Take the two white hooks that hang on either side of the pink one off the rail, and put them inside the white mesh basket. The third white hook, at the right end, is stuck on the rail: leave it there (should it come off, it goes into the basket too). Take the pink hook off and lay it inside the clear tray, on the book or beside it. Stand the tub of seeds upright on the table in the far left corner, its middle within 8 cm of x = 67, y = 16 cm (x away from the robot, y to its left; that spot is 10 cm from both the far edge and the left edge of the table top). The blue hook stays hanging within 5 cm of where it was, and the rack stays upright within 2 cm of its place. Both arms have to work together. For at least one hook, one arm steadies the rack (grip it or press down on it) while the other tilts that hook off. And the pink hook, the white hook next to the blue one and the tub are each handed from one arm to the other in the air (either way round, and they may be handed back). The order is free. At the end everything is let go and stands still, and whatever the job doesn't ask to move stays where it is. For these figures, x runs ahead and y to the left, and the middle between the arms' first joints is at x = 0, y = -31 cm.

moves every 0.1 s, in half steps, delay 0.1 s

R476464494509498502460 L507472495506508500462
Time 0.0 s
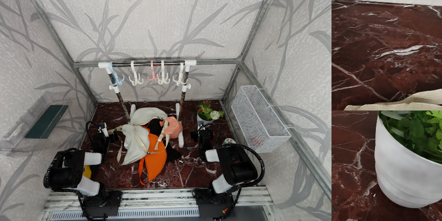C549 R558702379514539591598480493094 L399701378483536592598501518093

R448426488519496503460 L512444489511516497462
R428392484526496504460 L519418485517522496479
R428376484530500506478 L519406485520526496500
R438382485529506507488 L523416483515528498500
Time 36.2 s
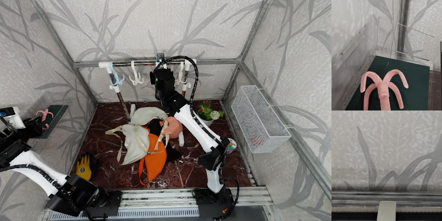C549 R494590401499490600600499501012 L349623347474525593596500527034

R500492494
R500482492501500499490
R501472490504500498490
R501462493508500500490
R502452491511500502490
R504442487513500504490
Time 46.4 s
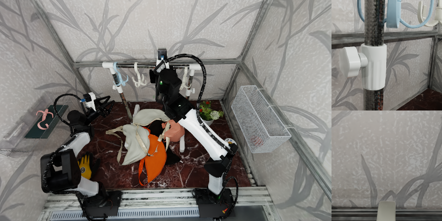C549 R495576387499481598600501501012 L425634388569480570570495429050

R485518513495502493490 L513552545503478506500
R485518513494500495490 L518532549504482504500
R486520512494500495490 L522518550506486505500
R488520511496500496490 L510500536507488504500
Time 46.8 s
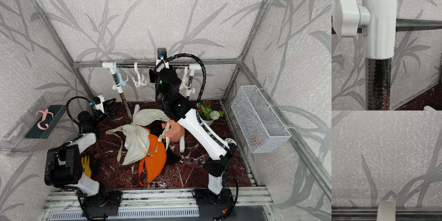C549 R495576387499481598600501501012 L429643394565482574574495433050

R493514507 L504488531510490504500
R495510506 L504486528509490502500
R495510506 L509490529506492503500
R495510506 L505494524503494503500
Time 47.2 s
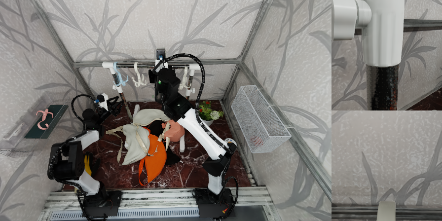C549 R494577388499482598600500501012 L432643398564481575576497435050

R495510506 L502494521503494503500
R496508504 L501494520501494501500
R497506503 L505496521501494501500
L507496520501494501500
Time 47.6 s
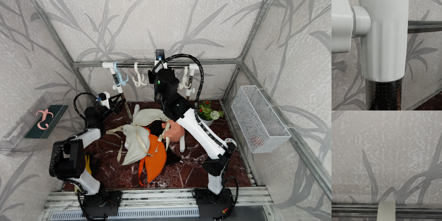C549 R494578388498483599600499501012 L434642401563481575576498435050

L505496521501494501500
R503496497 L499498516501494501500
R504494496 L496498513501494501500
R506492497 L495500509501494501500
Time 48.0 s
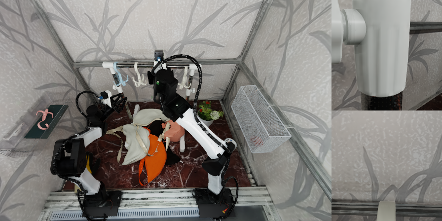C549 R493579389498484599600498502012 L435642403563481575576497435050

R504490496 L493500507503496503500
R505490494 L495500506
R507490495 L495498506
R507490495 L496496504
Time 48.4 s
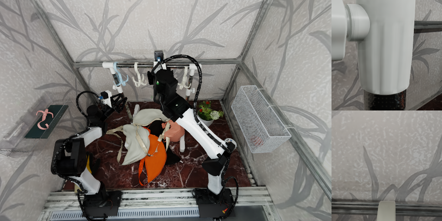C549 R493580389498484599600498502012 L435642403563481576577498436050

R507490495 L496496504
R504490496 L497498503
R504490496
R506492497
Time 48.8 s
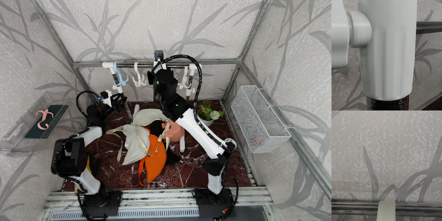C549 R493579389498484599600498502012 L435641404562480576577499437050

R506492497
R504492496
R504492496 L500502500499500499460
R504492496 L500502500499500499460
R504492496 L500500500500500500469
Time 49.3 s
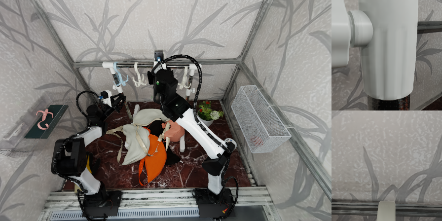C549 R493579389498484599600498502012 L435641404562481576577499437031

R504492496 L499500501499498499478
R504494496 L497502500499498499478
R503494497 L497502500499498499478
R503494497
R503494497
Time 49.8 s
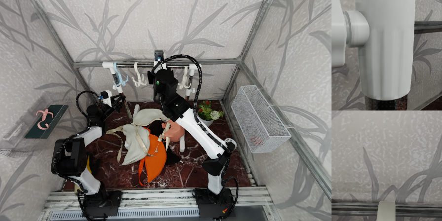C549 R493579389498483599600499502012 L435641404562481576577499436023

R503496497
hold
hold
hold
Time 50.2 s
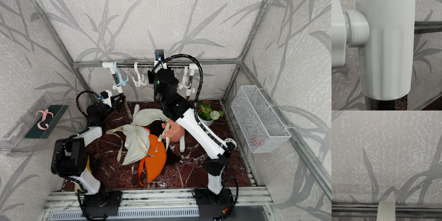C549 R493578388498483598600499502012 L435641404562481576577499436023

R499502507 L493502502500496500490
R498502514 L487502502500494500490
R497502521 L482502502500490500490
R492510530 L479502502500490500490
R479526538495500493490 L476502503499486499490
R470538545492498490490 L470502503499484499490
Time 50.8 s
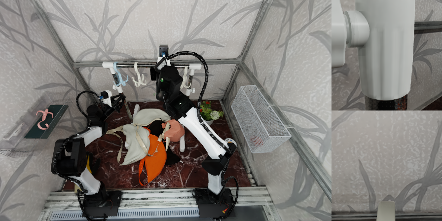C549 R496573388500480598600503500012 L435641404562481576578499437023

R472538542492498490490 L470502503499486499490
R472538542492498490490 L469502502499486499490
R474538544492498490490 L466502502497486500490
R474538544492498490490 L466502502499486501490
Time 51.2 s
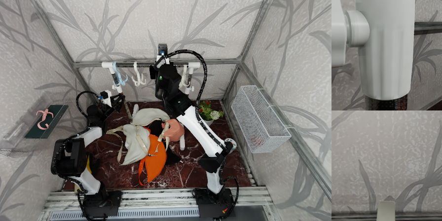C549 R496573390500480598600503500012 L434641404560480578579499439023

R475538539494498492490 L467502500499486501490
R478538534494498492490 L470502500497488500490
R477538531494498492490 L472502499497490500490
R477538531494500492490 L473502500497490500490
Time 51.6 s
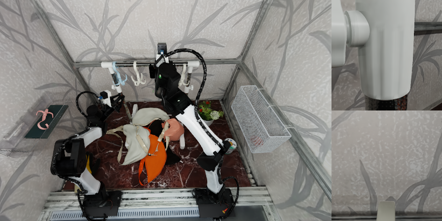C549 R495573391500480598600502501012 L433641404558480579580499441023

R477538531494500492490 L473502500497490500490
R479538529494500492490 L475502501497492500490
R483536525493500493490 L479502502500494500490
R490528517494500495490 L487502502
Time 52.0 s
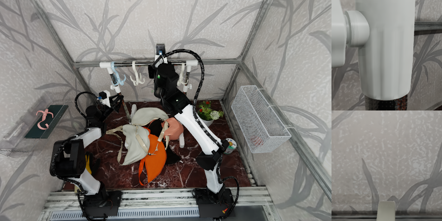C549 R493575393499480598600501502012 L431641404556481581582499443023

R496518510496502496490 L494502500
R499512504
R499508501
R499506501
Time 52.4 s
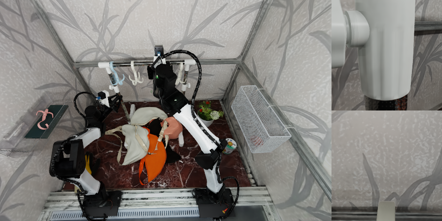C549 R492577395498482598600500502012 L430641404554481582583499444023

R499506501
R499504501
hold
R501496496
R504490493
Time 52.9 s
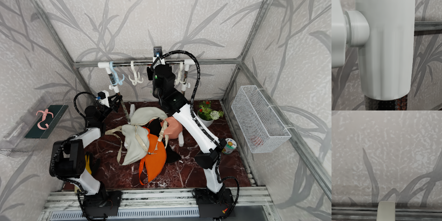C549 R492579396498484599600498501012 L429641404554481582583499445023

R505488491
R505484491
R505484491
R508484470 L503502500500502500524
R510484450 L503500500500502500524
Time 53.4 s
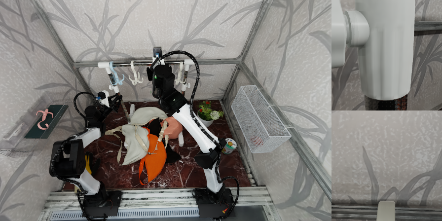C549 R492580396499484599600497501012 L429641404554481582583499445024

R516482431 L504500498500502500520
R521462414507498507490 L520494499
R534460415507498507490 L509500473501506501500
R545464427505500507490 L488506448
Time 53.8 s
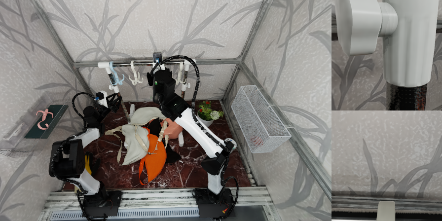C549 R492582389498486599600496501012 L426643405552481583585498447045

R548472444503502506490 L480508436501506501500
R560482452500502506490 L481478426510504501500
R573492455497502503490 L492456423517502502500
R580496459496500504490 L503454422519500503500
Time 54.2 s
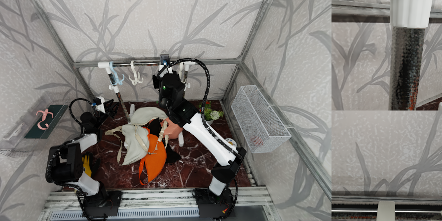C549 R500580382500486599600497500012 L422648397550485585586495449045

R590494460496500504490 L524442432520494502500
R592496462495500506490 L540434444521486500500
R586504462492498503490 L550428454523480499500
R580510465490496502490 L560428460523476499500
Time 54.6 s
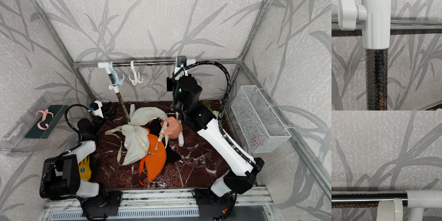C549 R515580377504488599600499496012 L425642387547478585587498451045

R579516469489496501490 L554434470520468499500
R578518471489494501490 L550438478517464499500
R575518471489494501490 L547440484515460498500
R575520471489494501490 L543438488515458498500
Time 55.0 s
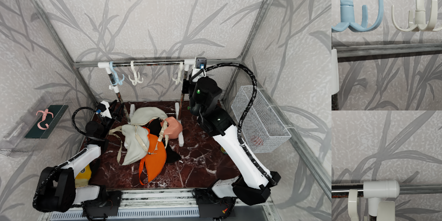C549 R530580373507492599600499493012 L438632382539469587591501459045

R572520471486492501490 L541430491518456498500
R572522474486492501490 L539416495521456498500
R570522474486490501490 L541414499522456496500
R567522474487490502490 L543418504521456498500
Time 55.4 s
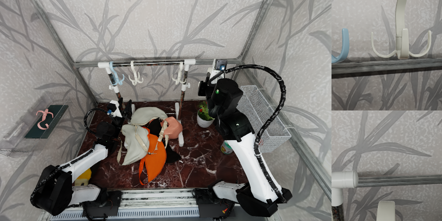C549 R546582370510496599599499490012 L448625380525462589597502474045

R564524474487488502490 L543420501521456498500
R561524477487488502490 L544416496522456496500
R559524480487486502490 L544414494524458495500
R556524480486486504490 L524436492517468496500
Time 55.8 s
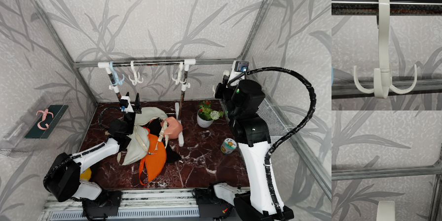C549 R563584367514501599599500486012 L459615382508454588600502492045

R553522478486484504490 L502456491511478499500
R550516475489484503490 L489472488507488501500
R550506472492482503490 L494474492506494500500
R547502472493482502490 L501478493504498501500
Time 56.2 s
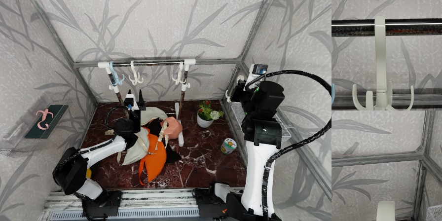C549 R579588364517509598599501483012 L461611381499450587600501502045

R546502477493482502490 L503478494
R545508484492480500490 L505480494
R547512486490482502490 L504486496
R547512486492482500490 L504492496
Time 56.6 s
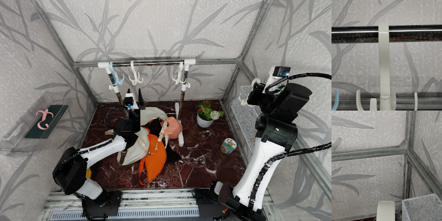C549 R593589360518513598598502482012 L460609381497449586600501504045

R547508486492482500490 L503496497
R549508485493484499490 L503496497
R545506487493484499490 L503496497
R522506490493484499490 L501496499
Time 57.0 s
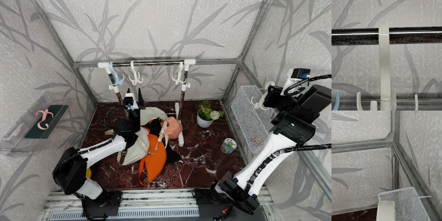C549 R608591358517517597598503482012 L460609381497449586600501504045

R514504491494486500490 L501496499
R510502492496486499490 L500496497
R515502489496490499490 L501494496
R514504494497490500490 L500494497
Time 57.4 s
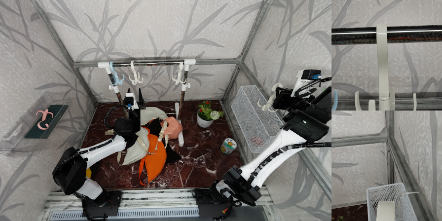C549 R614592356515520597599502484012 L461609381498449586600502503045

R507506495496492502490
R503504494496492502490
R501500496497492500490
R501500496499492501490
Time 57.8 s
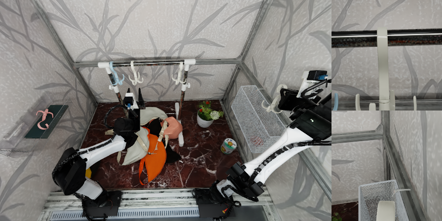C549 R619592355515521597599502484012 L461609381498449586600501503045

R503504497499494501490
R503504497499494501490
R497500497499494501490
R491498498499494501490
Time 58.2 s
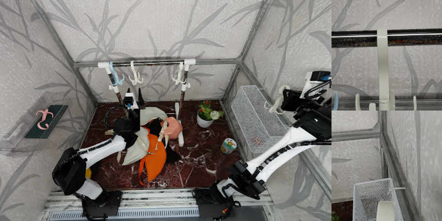C549 R621593355515522596599502484012 L461609381498449586600501503045

R487498499500492500490
R486498501501492501490
R487500499500494503490
R489500501500494503490
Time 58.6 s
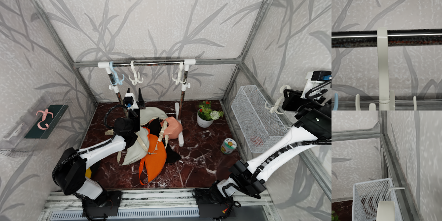C549 R621593355514522596599501485012 L461608381498449586600501503045

R490500499
R493498499
hold
hold
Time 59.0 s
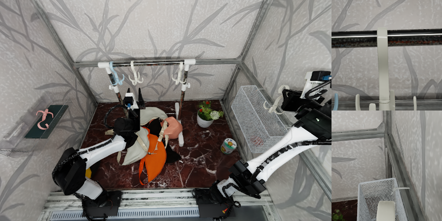C549 R620593354512522597599502487012 L461608381498449586600501503045

hold
hold
hold
hold
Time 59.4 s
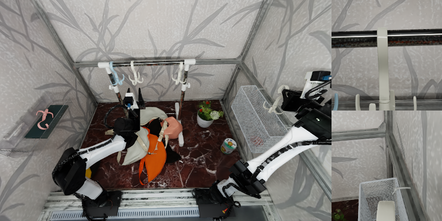C549 R620593354511522597599503488012 L461608381498449586600501503045

hold
R502522507493500499490 L499482513500500500486
R504544517486500501490 L497460524500500500486
R505564524479500502490 L500444533500500500493
R509582529475502504490 L499446543
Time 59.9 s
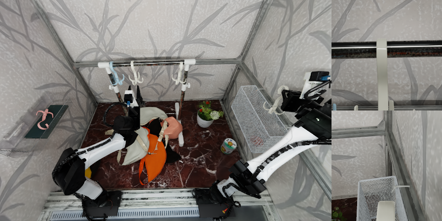C549 R620594355511524596599501488012 L461603381497447585600500503032

R511590529471502506490 L502462551493500505500
R513590528471504506490 L510476560490500508500
R510586528470504503490 L514492564489500509500
R507590528468504503490 L516498563489502509500
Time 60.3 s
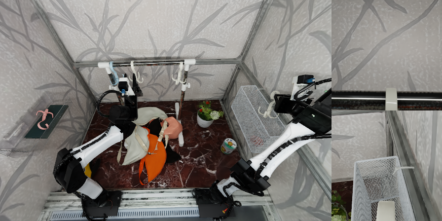C549 R620605359510536593599502488012 L458589385495444583600497504032

R509592529465502503490 L514510556489502509500
R510594531462502503490 L511514550489502506500
R511596529461504505490 L512522546489502506500
R507588528460504502490 L511526545492500506500
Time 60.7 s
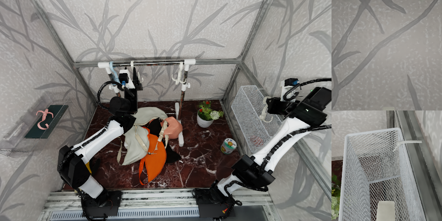C549 R621618364508551586599503489012 L459585390496445584600499503032

R504576522465504500490 L509530543492500506500
R502564518469502499490 L508530542493500505500
R501556514472502499490 L507528536494500503500
R500538508479502500490 L506524529
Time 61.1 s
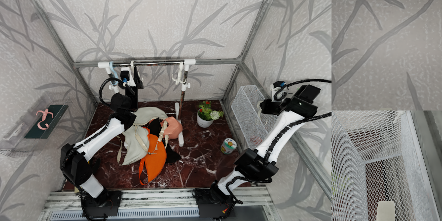C549 R622630369507565576599503488012 L460586394497447585600500503032

R499532507482502499490 L506524527
R499528504484502499490 L504522525
R497528506484500499490 L503522527
R496530507486500501490 L504522528
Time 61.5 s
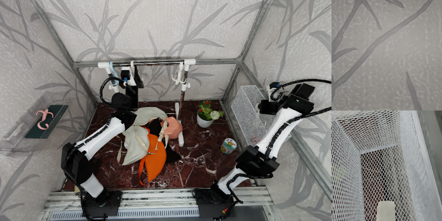C549 R622634370508571570599502487012 L460586395497447585600500503032

R498526509487500499490 L504524528
R496528507487500499490 L504526528494500503500
R498526509489500501490 L504526528494500503500
R496524507489500501490 L506526527494500503500
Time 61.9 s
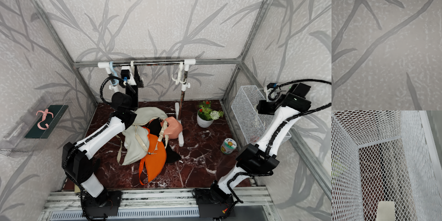C549 R622637371508574567599501487012 L460586396497447585600500503032

R497516506492500500490 L505524524
R497514503494500500490 L505524524
R497510503 L504524522
R497510503 L504522520
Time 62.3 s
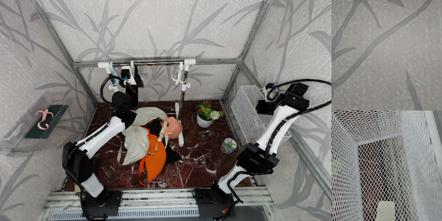C549 R622638372507575565599501487012 L460586397498447585600500503032

R497510503 L502516513
R497510503 L502506504
R497510503
R496510502
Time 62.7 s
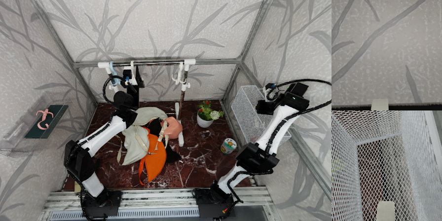C549 R622639372508576565599501487012 L460589399498449586600501503032

R499508501
R500506500
hold
hold
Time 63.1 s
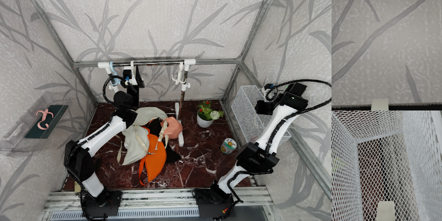C549 R622640372507577564599501487012 L460589399498449586600501503032

hold
R499500499500500500519 L499500499500500500468
R499500499500500500519 L499500499500500500468
R499500499500500500516 L500500500500500500488
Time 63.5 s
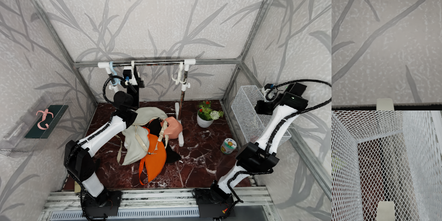C549 R622640372507577564599501487022 L460589399498449586600501503012

L499500499500500500489
L499500499500500500489
L500500500500500500489
hold
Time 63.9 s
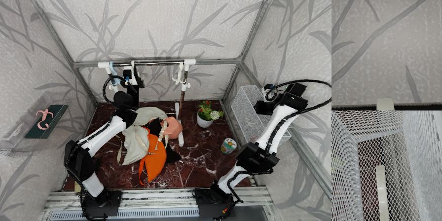C549 R622640372507577564599501487030 L460589399498449586600501503012

hold
R500496500
R500496500
R500496500
R500496500
R500496500
R500496500
R500496500
R500496500
R500496500
hold
R500496500
R500496500 L500490494503500500490
L499480489
R500496500 L501472487506500500490
L501464484506500500490
L499456483508500500490
L501454482508500500490
